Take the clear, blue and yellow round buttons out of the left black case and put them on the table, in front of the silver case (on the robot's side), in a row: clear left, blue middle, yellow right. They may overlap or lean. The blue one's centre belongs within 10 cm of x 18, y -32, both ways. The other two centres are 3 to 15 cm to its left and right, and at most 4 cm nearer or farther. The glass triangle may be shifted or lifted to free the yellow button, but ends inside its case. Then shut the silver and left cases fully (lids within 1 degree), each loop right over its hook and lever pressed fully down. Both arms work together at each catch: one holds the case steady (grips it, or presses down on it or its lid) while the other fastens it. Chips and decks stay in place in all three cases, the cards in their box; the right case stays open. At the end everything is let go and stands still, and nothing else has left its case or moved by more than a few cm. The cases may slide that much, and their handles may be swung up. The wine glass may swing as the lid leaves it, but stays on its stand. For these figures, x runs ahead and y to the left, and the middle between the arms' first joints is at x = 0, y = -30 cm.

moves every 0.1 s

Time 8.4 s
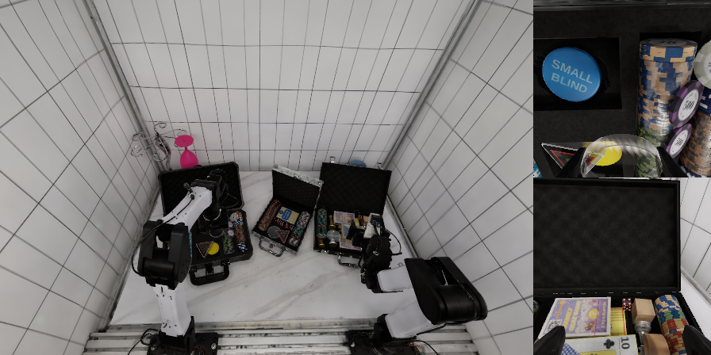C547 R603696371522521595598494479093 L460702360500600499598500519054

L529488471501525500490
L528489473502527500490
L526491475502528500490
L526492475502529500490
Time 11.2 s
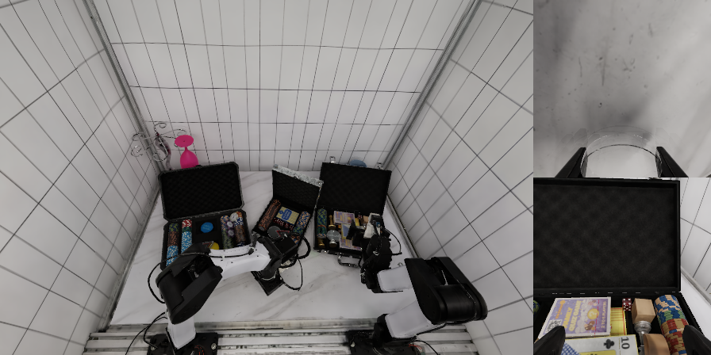C547 R603696371522521595598494479093 L506718319501600499559499419054

L501510498
L500510497
L500507497
L500505497
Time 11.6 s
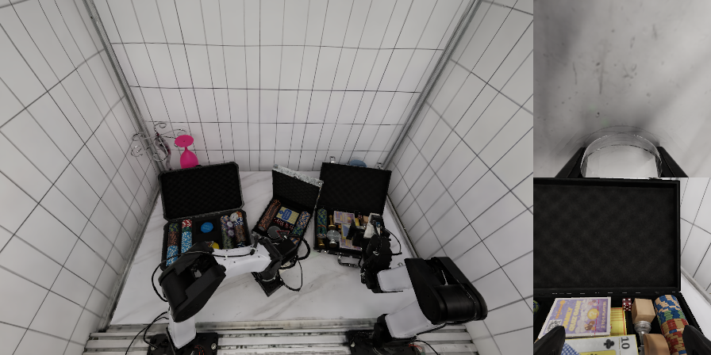C547 R603696371522521595598494479093 L507721319501600499559499420054

L500502497
L499502497
L498502497
L498502497
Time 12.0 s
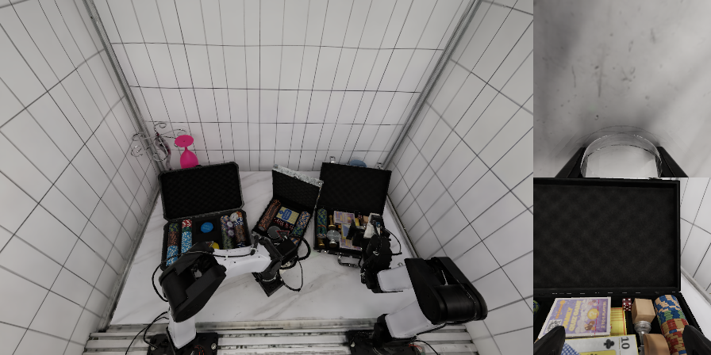C547 R603696371522521595598494479093 L507721319502600500559499419054

L498502497
L498501498
L498500499
L498500499
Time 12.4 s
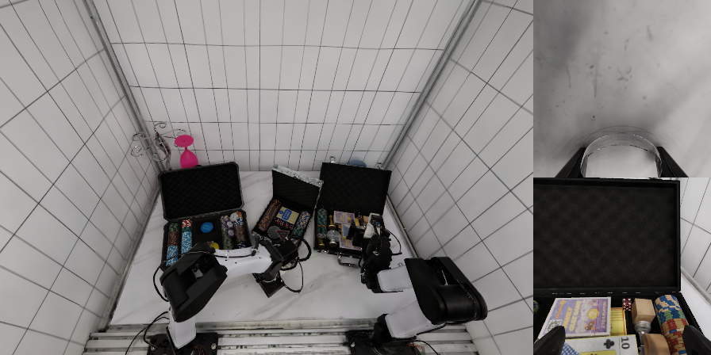C547 R603696371522521595598494479093 L507721318501600500559499419054

L498500499
L498500499
L498500499
hold
hold
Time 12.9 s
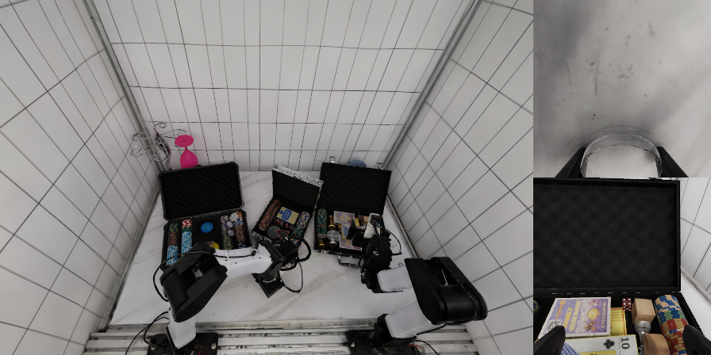C547 R603696371522521595598494479093 L507721318500600500559500419054

hold
hold
L500500500500500499514
L500500500500500499512
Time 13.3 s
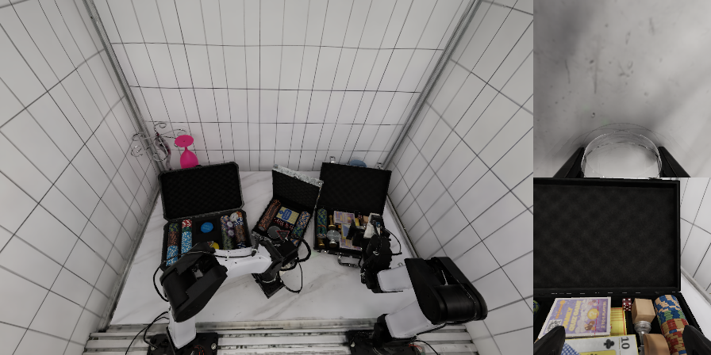C547 R603696371522521595598494479093 L506722318500600500559500419056

L501499500500500499508
hold
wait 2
L500487501
L499475502
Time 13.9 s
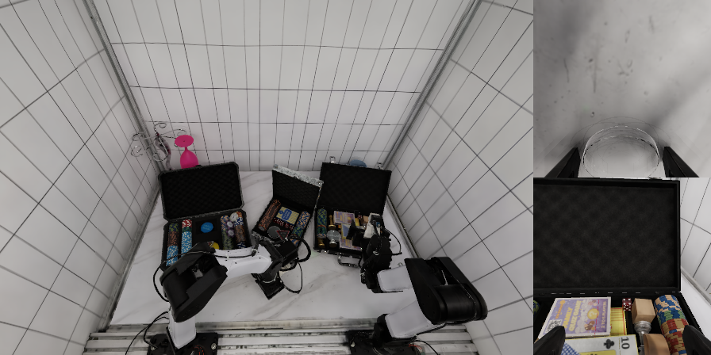C547 R603696371522521595598494479093 L506721318499600499559500419065

L491459510
L485444520
L475443529502497498500
L465450531501495499500
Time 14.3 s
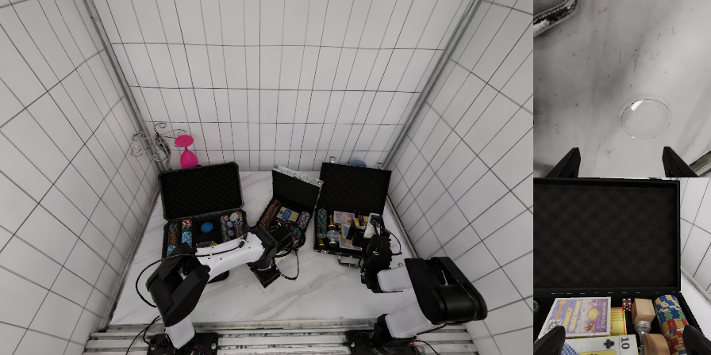C547 R603696371522521595598494479093 L503710323501600501561500421065

L461466527499490501500
L462478526498485501500
L474485518499488500500
L477487520501487499500
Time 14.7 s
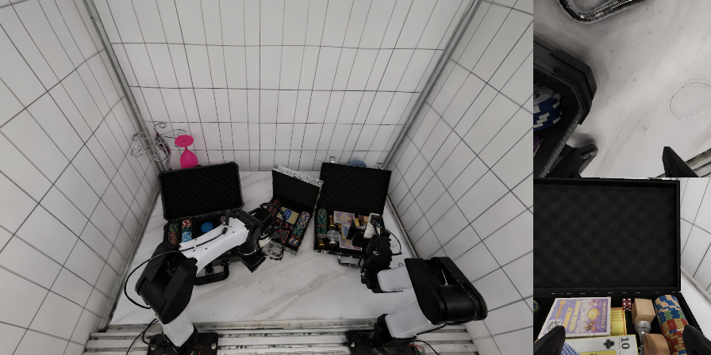C547 R603696371522521595598494479093 L489704332499600499573500432065

L476487524502485499500
L479487524502485499500
L477488528502483498500
L476490528502482499500
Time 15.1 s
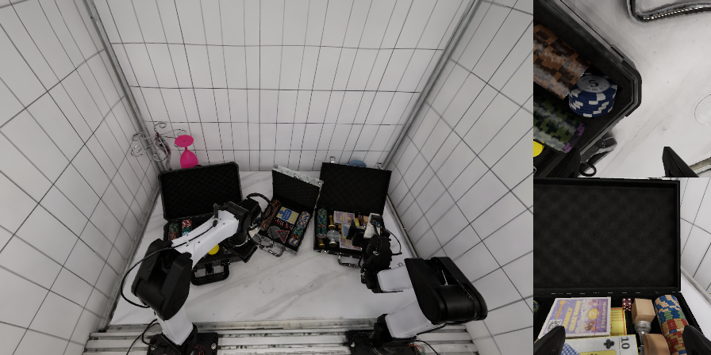C547 R603696371522521595598494479093 L481701339500600500583500445065

L478493524501484499500
L476495526500482500500
L475495527500481500500
L478495525500483500500
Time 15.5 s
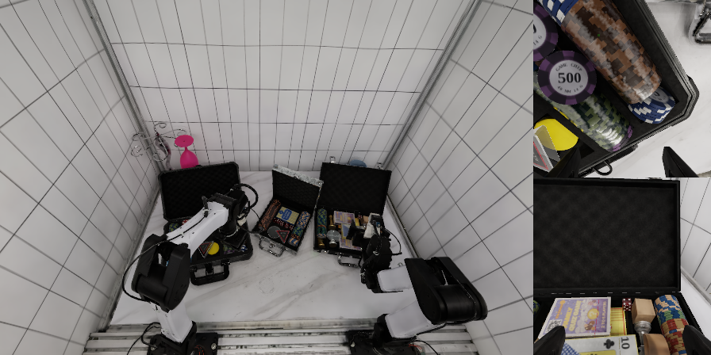C547 R603696371522521595598494479093 L474701346500600500591500459065

L475494526500482499500
L474494526500481499500
L477495524500484500500
L475495525500482500500
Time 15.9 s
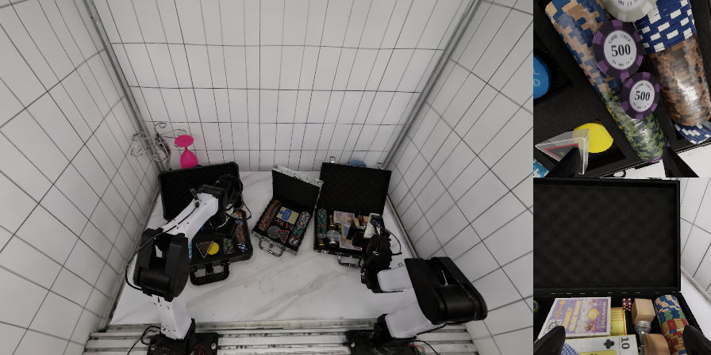C547 R603696371522521595598494479093 L465700354500600501597500478065

L474495526500481500500
L477495524500483499500
L475495524500482499500
L478496521499484500500
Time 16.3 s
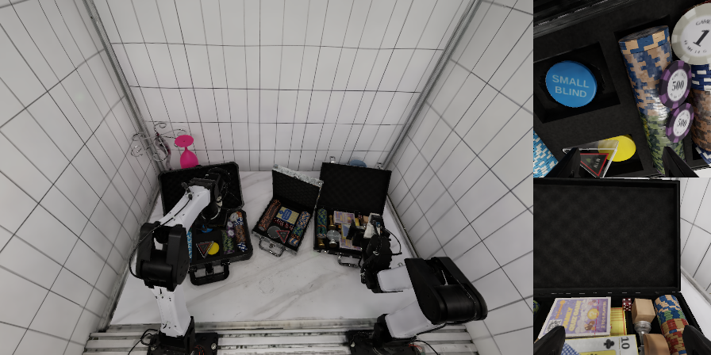C547 R603696371522521595598494479093 L456699362500600501600500497065

L478495521500484500500
L483497515500488500500
L486497511499489499500
L489496511499491499500
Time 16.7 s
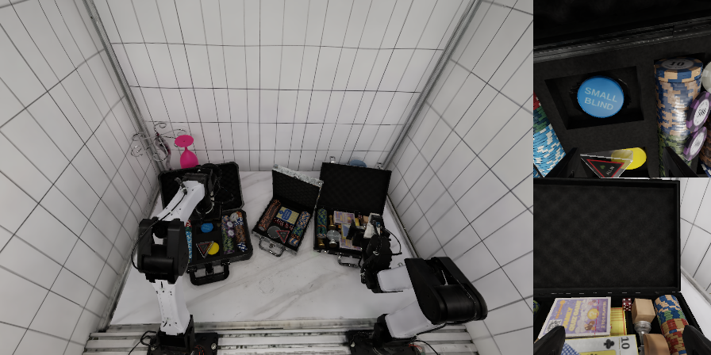C547 R603696371522521595598494479093 L451699367499600501600501509065

L489497512500491500500
L490497510500492500500
L491497508499493500500
L491497509500494499500
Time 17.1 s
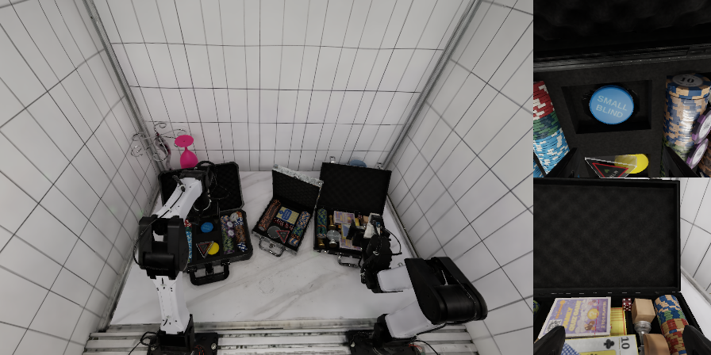C547 R603696371522521595598494479093 L448698369499600501599501515065

L491498509500494499500
L491498508500494499500
L494498507500495500500
L496498506500496500500
